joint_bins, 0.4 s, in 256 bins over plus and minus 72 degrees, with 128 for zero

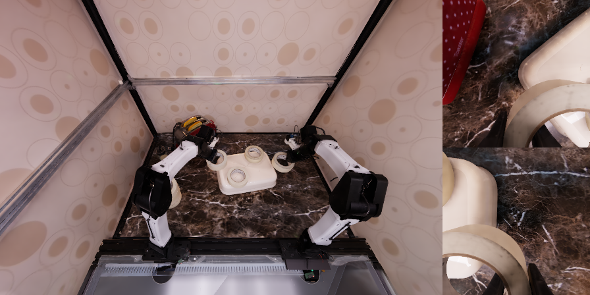R joints -5 102 86 -56 -6 -18, 404 -323 143, 31 8 -95, 24 -97 -1, 22. L joints -23 108 92 -46 3 6, 426 119 147, 40 -22 -89, -48 -88 0, 28. Camera -56 65 797, 64 -1 -77, -1 -100 0

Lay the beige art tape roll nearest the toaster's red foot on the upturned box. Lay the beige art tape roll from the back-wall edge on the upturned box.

142 121 119 132 133 142 24 121 147 154 122 125 122 25
